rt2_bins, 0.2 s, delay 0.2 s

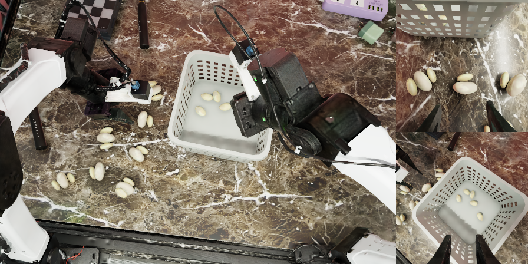R 280 -87 215, 49 36 -80, 46 -88 -11, 29. L 329 149 73, -6 -52 -85, -99 16 -2, 52. Camera -10 -7 883, 33 0 -94, -1 -100 -1

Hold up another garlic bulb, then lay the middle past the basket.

0 128 128 128 128 128 128 180 127 127 124 128 127 128 117
